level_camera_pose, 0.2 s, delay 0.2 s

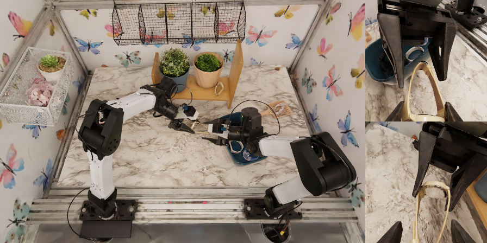R 79 748 447, -91 30 28, 14 -42 90, 53. L 28 741 466, 80 52 -29, -41 14 -90, 42. Camera 883, -2 83 55, 100 2 0
R520687362409530528514458590053 L507685366580552471459514410042

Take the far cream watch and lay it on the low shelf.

R519686363409529529514457589039 L507685366580552471459514410038
